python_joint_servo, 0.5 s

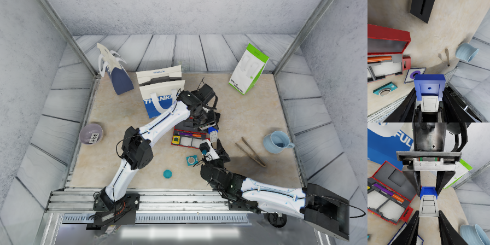R joints 68 68 19 15 65 -4, 235 -137 139, 97 -3 -23, 10 -82 56, 35. L joints -46 137 131 -67 34 -54, 304 -132 133, -21 -56 -80, 12 -83 55, 44. Camera 0 0 850, 43 0 -90, 0 -100 0
right.servo_j([1.188, 1.180, 0.329, 0.256, 1.137, -0.064])
right.gripper.move(0.035)
left.servo_j([-0.799, 2.389, 2.283, -1.176, 0.586, -0.935])
left.gripper.move(0.044)

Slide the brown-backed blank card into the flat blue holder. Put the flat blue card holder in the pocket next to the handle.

right.servo_j([1.066, 1.281, 0.306, 0.499, 1.031, -0.198])
right.gripper.move(0.000)
left.servo_j([-0.799, 2.390, 2.283, -1.174, 0.585, -0.934])
left.gripper.move(0.000)
